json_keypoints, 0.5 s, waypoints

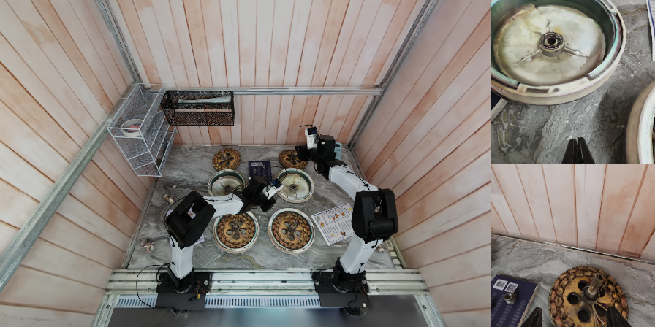R 537 -215 211, 86 27 -42, 26 -96 -8, 49. L 331 -74 70, 35 -69 -64, -87 -49 6, 0. Camera -138 49 907, 64 1 -77, 0 -100 -2
{"right": {"points": [433.3, -247.3, 261.6, 527.8, -181.4, 213.6, 546.0, -247.6, 207.9]}, "left": {"points": [289.8, 8.6, 146.1, 322.8, -79.1, 70.4, 340.2, -69.3, 69.2]}}

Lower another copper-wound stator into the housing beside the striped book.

{"right": {"points": [450.6, -250.1, 239.2, 544.8, -186.1, 187.9, 560.4, -253.6, 179.9]}, "left": {"points": [312.5, 0.9, 160.6, 347.9, -92.4, 93.1, 365.6, -83.1, 92.6]}}
